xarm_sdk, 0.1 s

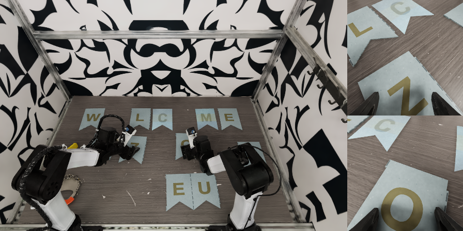R 398 -153 16, 74 30 -61, 38 -93 0, 77. L 388 135 32, 57 -48 -67, -65 -76 -1, 76. Camera -115 -61 882, 63 -1 -78, 0 -100 1
right.set_servo_cartesian([397.5, -152.6, 15.9, -179.9, -52.7, 22.0])
right.set_gripper_position(699)
left.set_servo_cartesian([388.2, 135.2, 32.2, -179.4, -48.0, -41.2])
left.set_gripper_position(688)

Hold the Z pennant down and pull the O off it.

right.set_servo_cartesian([397.5, -149.9, 21.9, -179.3, -52.6, 22.0])
right.set_gripper_position(700)
left.set_servo_cartesian([387.9, 134.4, 33.1, -179.3, -48.2, -41.6])
left.set_gripper_position(693)
